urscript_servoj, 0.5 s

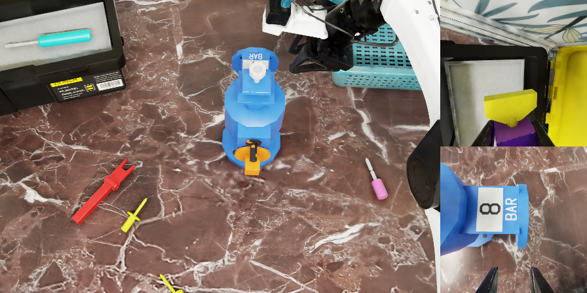R joints 11 141 141 -80 -32 -73, 480 -115 135, 3 55 -83, 100 -5 0, 35. L joints 11 133 140 -74 -14 -93, 510 448 187, 32 31 -90, 89 22 39, 38. Camera 7 -2 857, 41 1 -91, 0 -100 -1
servoj([0.1930, 2.4543, 2.4542, -1.3880, -0.5560, -1.2752]) # right
rq_move(160) # right
servoj([0.1907, 2.3146, 2.4362, -1.2918, -0.2399, -1.6224]) # left
rq_move(151) # left

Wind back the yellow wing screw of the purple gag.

rq_move(163) # right
servoj([0.1905, 2.2754, 2.4234, -1.2964, -0.2361, -1.6167]) # left
rq_move(255) # left
